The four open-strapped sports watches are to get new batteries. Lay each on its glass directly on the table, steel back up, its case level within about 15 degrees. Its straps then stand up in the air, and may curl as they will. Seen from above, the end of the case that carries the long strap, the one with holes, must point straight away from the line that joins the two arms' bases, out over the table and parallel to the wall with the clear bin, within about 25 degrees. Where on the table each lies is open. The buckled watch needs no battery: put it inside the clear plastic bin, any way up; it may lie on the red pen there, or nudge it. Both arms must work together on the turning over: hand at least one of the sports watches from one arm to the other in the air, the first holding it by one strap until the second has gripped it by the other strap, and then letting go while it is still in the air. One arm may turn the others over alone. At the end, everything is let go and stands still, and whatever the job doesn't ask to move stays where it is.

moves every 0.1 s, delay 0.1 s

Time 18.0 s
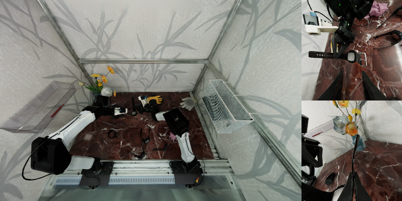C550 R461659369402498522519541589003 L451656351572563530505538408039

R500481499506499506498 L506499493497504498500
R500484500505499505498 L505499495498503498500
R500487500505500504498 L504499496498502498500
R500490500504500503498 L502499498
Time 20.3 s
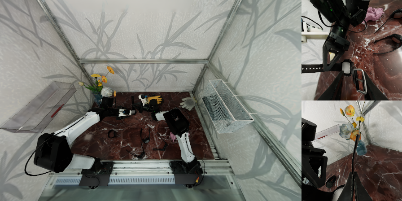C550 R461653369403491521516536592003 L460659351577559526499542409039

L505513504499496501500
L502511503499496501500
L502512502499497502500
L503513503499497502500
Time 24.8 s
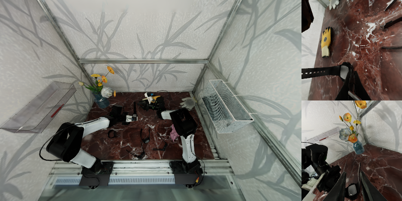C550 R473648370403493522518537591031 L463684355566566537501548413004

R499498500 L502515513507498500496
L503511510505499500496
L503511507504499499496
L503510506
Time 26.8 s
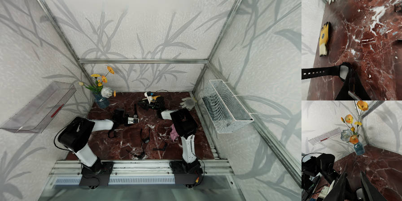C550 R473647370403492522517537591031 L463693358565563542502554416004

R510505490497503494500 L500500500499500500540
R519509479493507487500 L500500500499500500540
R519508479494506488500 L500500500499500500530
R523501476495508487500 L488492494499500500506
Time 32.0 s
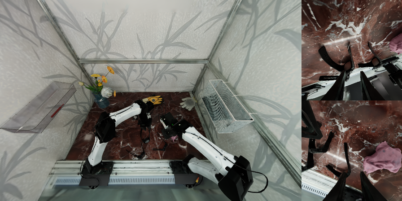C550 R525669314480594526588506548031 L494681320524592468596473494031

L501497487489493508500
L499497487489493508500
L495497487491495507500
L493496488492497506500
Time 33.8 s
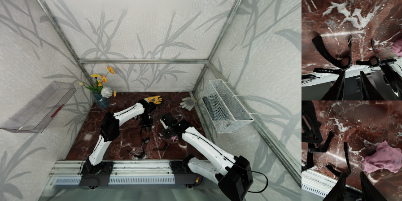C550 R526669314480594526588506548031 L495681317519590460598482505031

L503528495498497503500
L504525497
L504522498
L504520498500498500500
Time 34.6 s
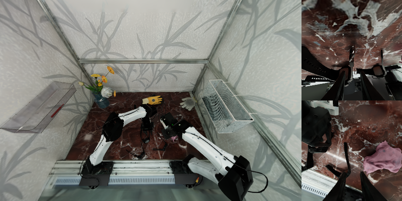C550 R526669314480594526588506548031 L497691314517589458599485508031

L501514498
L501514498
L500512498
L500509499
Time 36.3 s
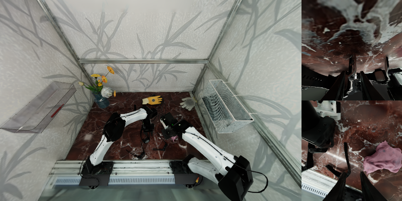C550 R526669314480594526588506548031 L497695314517589458599485509011

L499500500499500500489
hold
hold
hold
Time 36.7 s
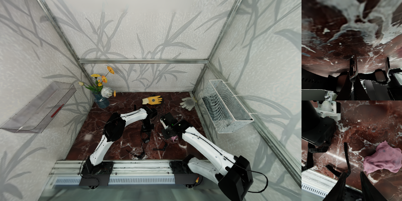C550 R526669314480594526588506548031 L497695313517589458599486509003

L499488500
L499477500
L499464500
L500454500
L499462499
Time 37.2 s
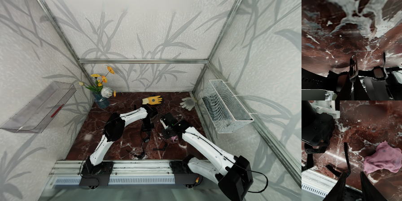C550 R526669314480594526588506548031 L498690314516589457599487509003

L497472498
L496481497
L498483499
L500484500
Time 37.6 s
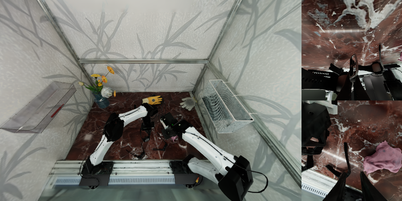C550 R526669314480594526588506548031 L497687313514589456599489509003

L500484501502500498497
L501485501502500497497
L502485501502500497497
L502488502502500497497
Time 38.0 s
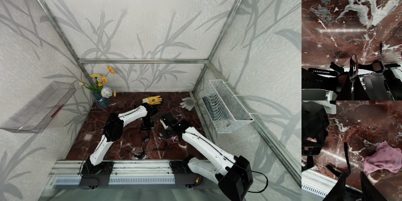C550 R526669314480594526588506548031 L497684313515589456599488509003

L502493501
hold
L500503500
L500503500
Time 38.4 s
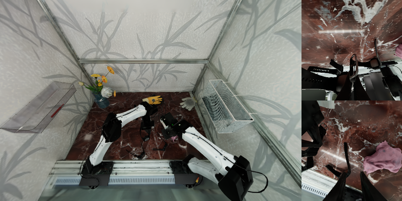C550 R526669314480594526588506548031 L497682313517589457599486509003

L500503500
L500503499
L500503500
L500503500
L500503500
L500503500
L500503500
L498500500505503496497
L496497499511506490497
L495493500516509485497
L499485506520511481497
L504483512523512478497
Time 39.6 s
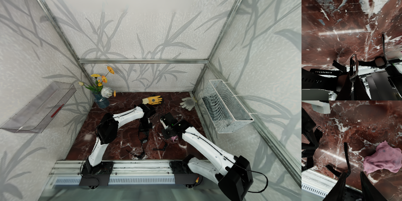C550 R526669314480594526588506548031 L493682310522590462597477501003

L505488513524513479497
L503493513523514481497
L504493514524514481497
L504492516524515481497
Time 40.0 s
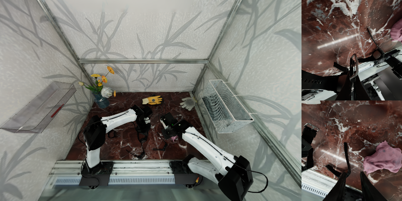C550 R526669314480594526588506548031 L492680310534590473591461484003

L503491517525515482497
L502490519525515482497
L501491520525515483497
L500492520525516484497
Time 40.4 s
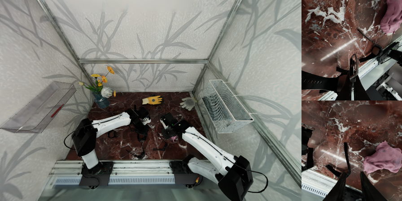C550 R526669314480594526588506548031 L490680311544588482580453463003

L501492520526517484497
L500491519526517484497
L500490518527517484497
L501488518527517484497
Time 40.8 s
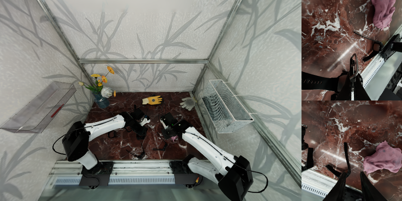C550 R526669314480594526588506548031 L487680313552585490567452443003

L503487517527518484497
L504487517527518484497
L504487515526518484497
L504486514526518484497
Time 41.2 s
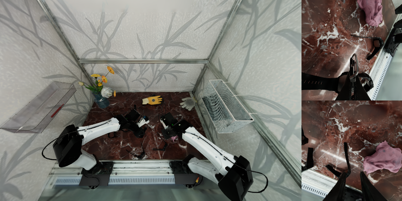C550 R526669314480594526588506548031 L485680315560580496550459424003

L505485514527518483497
L506486514528517483497
L506486514528517483497
L508486514529516484497
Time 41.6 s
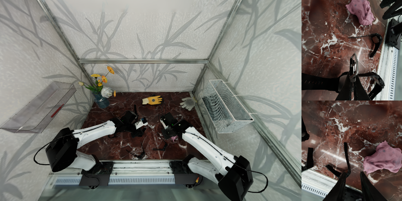C550 R526669314480594526588506548031 L484681316567574500535468412003

L509486515530516484497
L509486514531516484497
L509486515531515484497
L509487516532514484497
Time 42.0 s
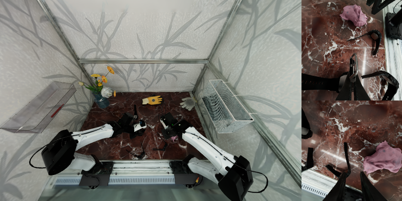C550 R526669314480594526588506548031 L484682318575567504517487402003

L510486516533514484497
L511486517534514484497
L511485518534513485497
L512487518534513485497
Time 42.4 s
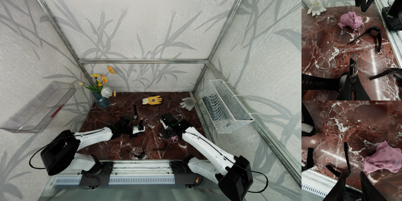C550 R526669314480594526588506548031 L484683320581558508503510401003

L512491517533512486497
L510495515532512486497
L510494514533512486497
L509497513528510487497
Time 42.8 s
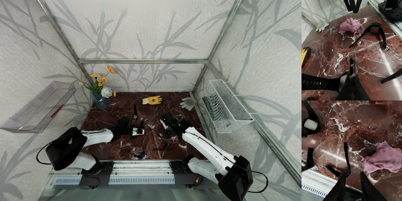C550 R526669314480594526588506548031 L486686323587549510493532406003

L509499512523507489497
L507499510518505490497
L506496509515503491497
L505495509512502492497
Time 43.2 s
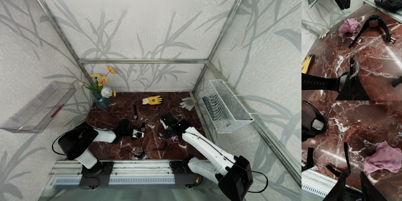C550 R526669314480594526588506548031 L488691324589544511489544411003

L504495508510501493497
L503497507508501494497
L502499506507500495497
L501500506506500495497
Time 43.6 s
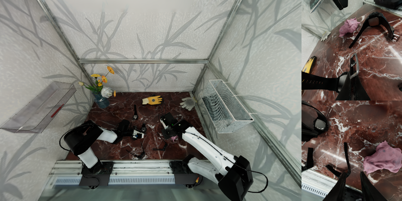C550 R526669314480594526588506548031 L489692325590541511489548413003

L501501505505500495497
L500500505505500496497
L500499504504499497497
L499498504503499497497
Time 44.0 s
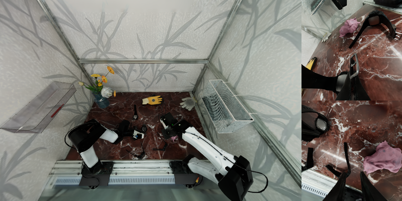C550 R526669314480594526588506548031 L489692326591539511489550414003

L499499503503499498497
L498499503502499498497
L498499503502499498497
L499499503502499498497
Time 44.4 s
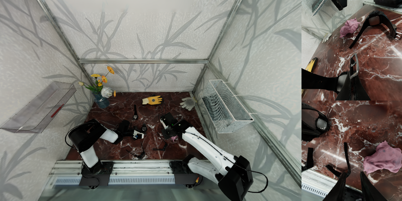C550 R526669314480594526588506548031 L489692326592538512490551414003

L499499502
hold
hold
hold
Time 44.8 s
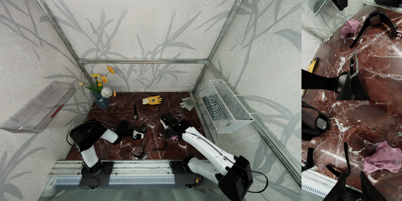C550 R526669314480594526588506548031 L489692326592537513491552415003

hold
hold
hold
hold
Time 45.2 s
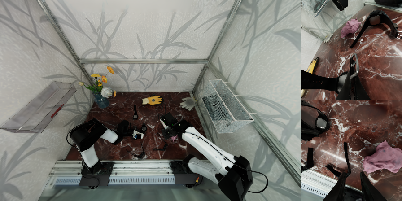C550 R526669314480594526588506548031 L489692326592537513491552415003

L500500501500499500534
L500500501500500500534
L500500500500500500523
hold
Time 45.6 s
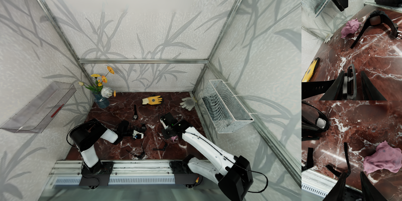C550 R526669314480594526588506548031 L489692326592537513491552415035

hold
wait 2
L487494497
L474487494
L475485493
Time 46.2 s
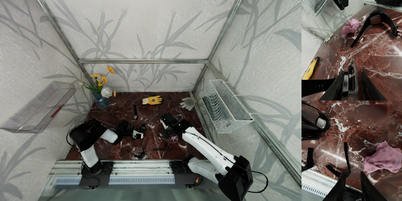C550 R526669314480594526588506548031 L485692326591538514492551414036

L476479489500503500500
L476482483498505502500
L475491470493507507500
L480499460489509509500
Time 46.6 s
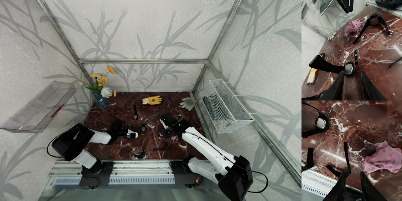C550 R526669314480594526588506548031 L476685325591538516494552415036

L485507449483513511500
L485513443479515511500
L486510439476517510500
L488504439476518508500
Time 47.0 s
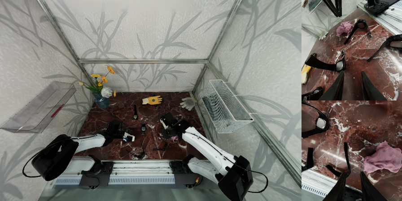C550 R526669314480594526588506548031 L472687312588548501480538410036

L489496443477517506500
L490491449480515505500
L491490453483513504500
L494490463487510502500
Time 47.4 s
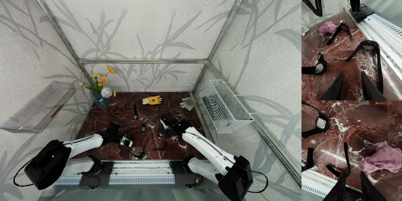C550 R526669314480594526588506548031 L469688301583553484469521407036

L495490469489509501500
L496488474491508501500
L497487477493508500500
L498486479494508499500
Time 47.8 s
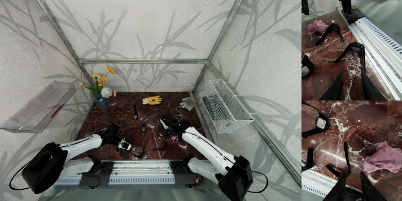C550 R526669314480594526588506548031 L466687292580554474463510408036

L498487481494507499500
L498487482494507499500
L499487482495507499500
L499486482495506498500
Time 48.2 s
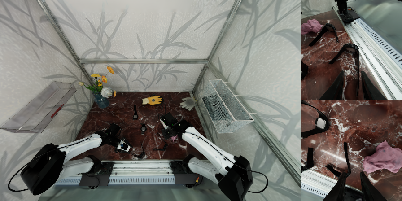C550 R526669314480594526588506548031 L465687289577555469460505409036

L500487484496505498500
L501487488497505497500
L502489490497504497500
L502489492498504497500
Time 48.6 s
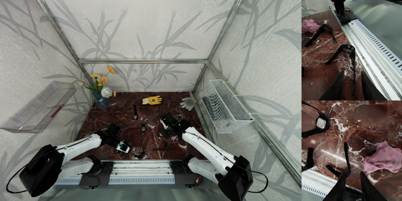C550 R526669314480594526588506548031 L464686287577555466458503409036

L502489493498504497500
L503489493498503497500
L503491494498503497500
L501494495499502498500
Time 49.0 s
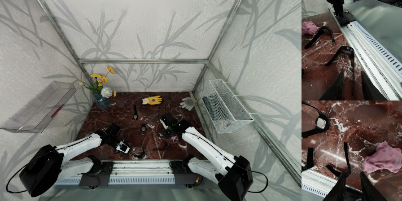C550 R526669314480594526588506548031 L465684286577553464456503410036

L500496497
L500498499
hold
hold
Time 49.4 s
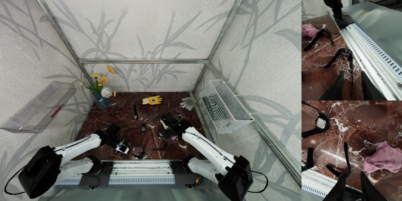C550 R526669314480594526588506548031 L465683285577552463455502411036

hold
L504510500
L508519499
L511526498499500500500
L509529498
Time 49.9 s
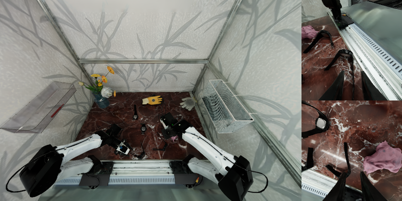C550 R526669314480594526588506548031 L467686284576552461453503412036

L508523501
L507518503501497499500
L506516502501497500500
L505516501
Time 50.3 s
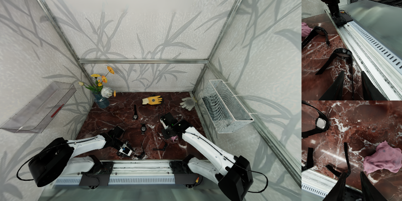C550 R526669314480594526588506548031 L469692283577551460453503412036

L504515501500497501500
L503514501500497502500
L502515500500497502500
L502515500500497502500
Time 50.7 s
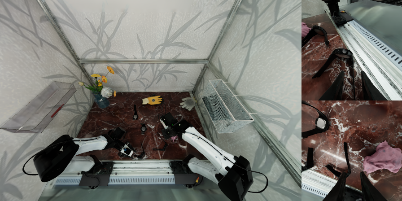C550 R526669314480594526588506548031 L471694283577550460452504412036

L500516500499497503500
L499513501500497503500
L498510501500497503500
L497509501500497503500
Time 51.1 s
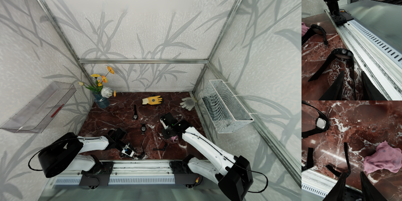C550 R526669314480594526588506548031 L472695283578549460452504412036

L496510500500497504500
L496510499499497504500
L495510499499497504500
L496509500499497504500
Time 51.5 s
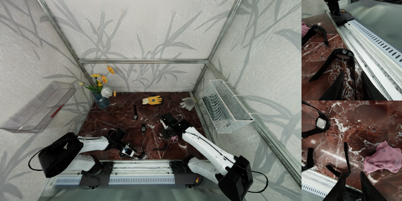C550 R526669314480594526588506548031 L472696283577550461453503412036

L498505501500498503500
L499503502
hold
hold
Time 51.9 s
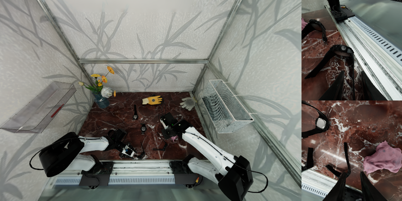C550 R526669314480594526588506548031 L471698283577552462455502411036

hold
L500500499500500499464
L500500499500500499464
L500499499500500500485
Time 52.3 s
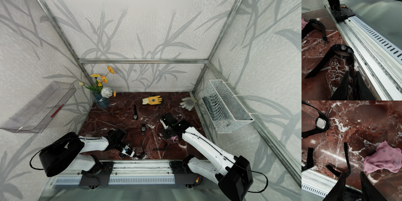C550 R526669314480594526588506548031 L471698283577552463455503411002

hold
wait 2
L500488499
L500477499
L501464501
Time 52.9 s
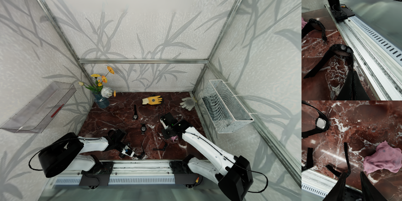C550 R526669314480594526588506548031 L470696282577552462455501411002

L502456503
L501469501
L499484498
L497497496496501502498
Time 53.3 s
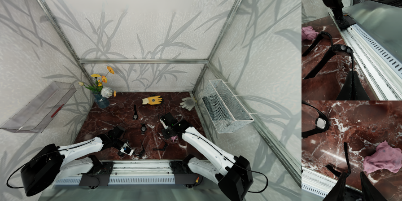C550 R526669314480594526588506548031 L471686283577552464455504411002

L499497498
L502496501
L503495503
L503495503501501497498
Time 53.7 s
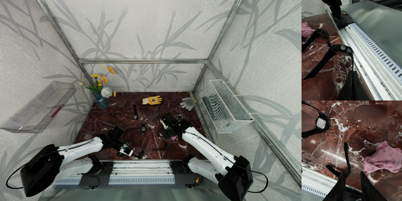C550 R526669314480594526588506548031 L470686282576553462455500411002

L503495503502501497498
L502497501
L502497500
L502497500
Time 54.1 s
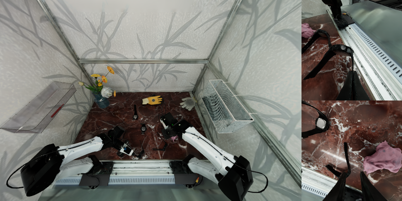C550 R526669314480594526588506548031 L471686282576553462455501411002

L502497500
L501498501
L501498501
hold
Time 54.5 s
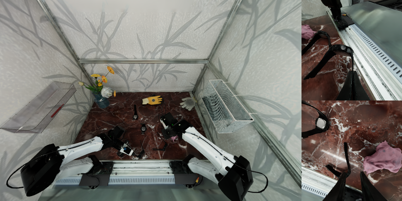C550 R526669314480594526588506548031 L471686282577552462454502411002

hold
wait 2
L499496501494495503498
L498492501487490505498
L498488502482486507498
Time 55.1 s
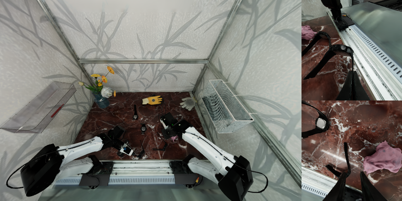C550 R526669314480594526588506548031 L471685283577551462455502411002

L496487502478483508498
L495487503476482509498
L495488504474481509498
L495488505473481509498
